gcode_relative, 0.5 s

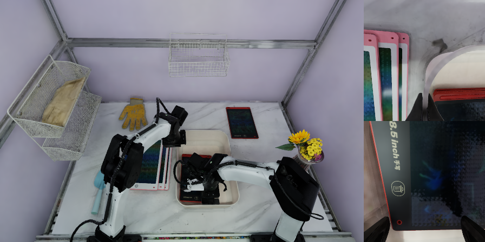R 199 -56 34, 6 -1 -100, 100 1 6, 91. L 410 76 69, 23 -13 -97, 1 -99 13, 4. Camera -126 65 895, 63 -1 -77, -1 -100 1

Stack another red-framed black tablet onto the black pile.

T1 G91 G1 X0.8 Y0.1 Z-2.9 A-0.1 B0.1 C0.0 S91.7
T2 G91 G1 X0.0 Y0.0 Z0.0 A0.0 B0.0 C0.0 S0.0
